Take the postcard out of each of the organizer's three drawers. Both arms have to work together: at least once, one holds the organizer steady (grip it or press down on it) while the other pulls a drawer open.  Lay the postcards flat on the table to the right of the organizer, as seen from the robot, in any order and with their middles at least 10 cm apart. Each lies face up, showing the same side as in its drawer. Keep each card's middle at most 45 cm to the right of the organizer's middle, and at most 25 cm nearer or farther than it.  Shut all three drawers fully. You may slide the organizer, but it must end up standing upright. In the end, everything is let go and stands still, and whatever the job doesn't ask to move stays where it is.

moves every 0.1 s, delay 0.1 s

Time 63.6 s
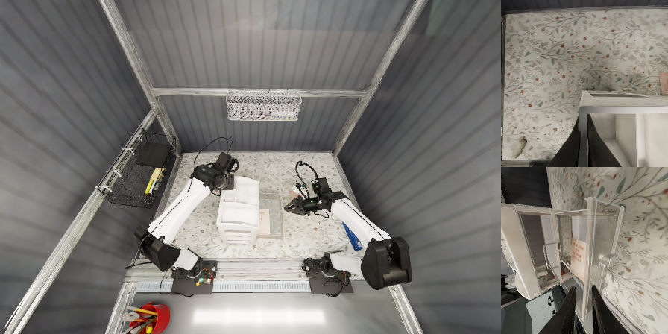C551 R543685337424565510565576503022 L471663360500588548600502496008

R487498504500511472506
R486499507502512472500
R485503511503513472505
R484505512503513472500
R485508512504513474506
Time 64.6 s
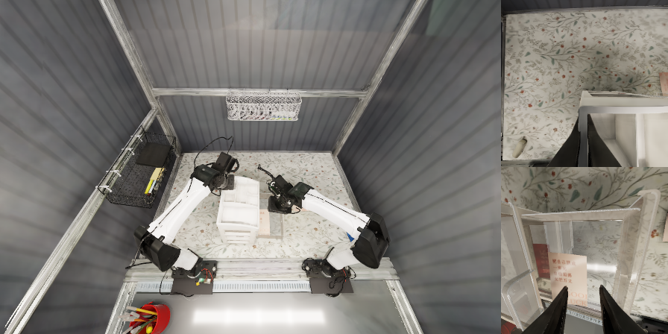C551 R528692339477595518597524496040 L471663360500588548600502496008

R491507508506505499507
R489508507505504500500
R489510505504503501500
R492512503503503500500
R494510502503503500500
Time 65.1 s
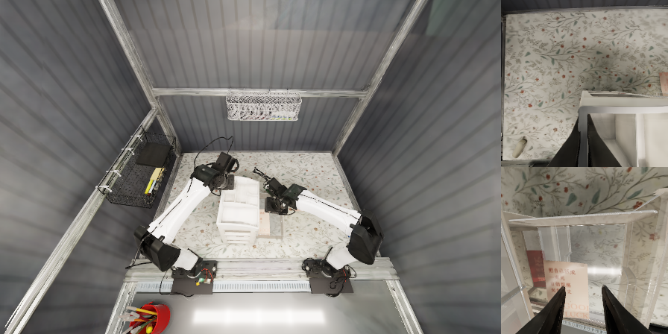C551 R526695340479595522597523495046 L471663360500588548600502496008

R494509501502503500500
R493509501502502500500
R494511501502502500500
R494511500
R495508500
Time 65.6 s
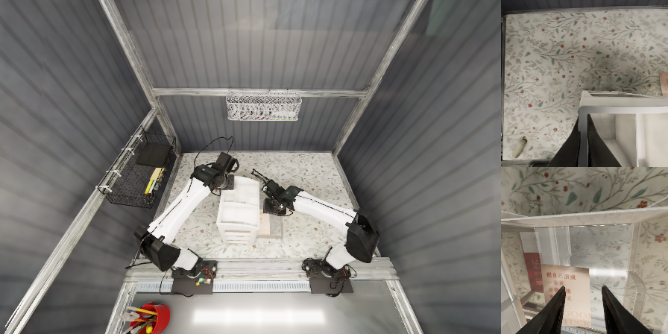C551 R525698341480595523597522495046 L471663360500588548600502496008

R496505501502502500500
R496503501502502501500
R497503500
R497503499
R498503499
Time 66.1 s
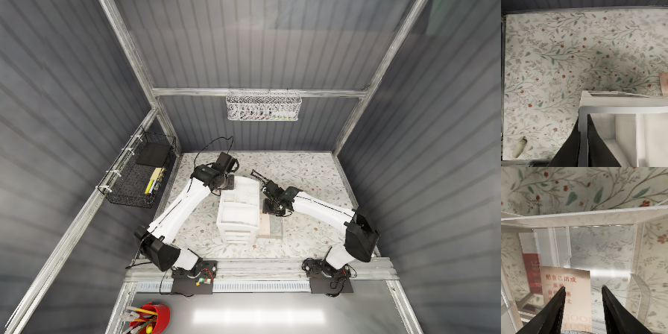C551 R524699341480595524597522495046 L471663360500588548600502496008

R498502499
hold
hold
hold
hold
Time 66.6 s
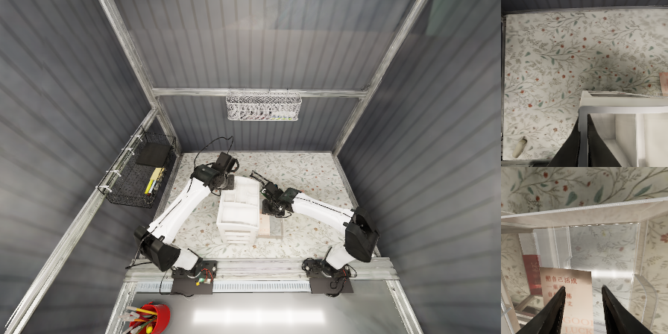C551 R524699341480595525597523493046 L471663360500588548600502496008

hold
R499502499500499499500
R498504498
R497506497499499498500
R497508497498499498500
R498509499498499498500
R499508500498499498500
